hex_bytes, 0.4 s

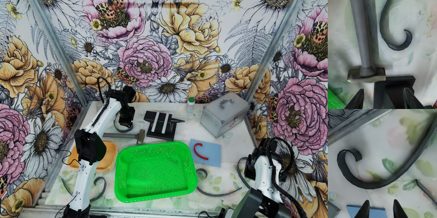R 404 777 319, 18 96 19, -39 25 -88, 31. L -199 748 597, 5 99 17, 8 -17 98, 53. Camera 877, 0 73 68, 100 1 0

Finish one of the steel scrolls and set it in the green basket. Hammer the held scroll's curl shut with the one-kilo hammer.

9A388D80262F7C0BDCAD9805800853812806829701
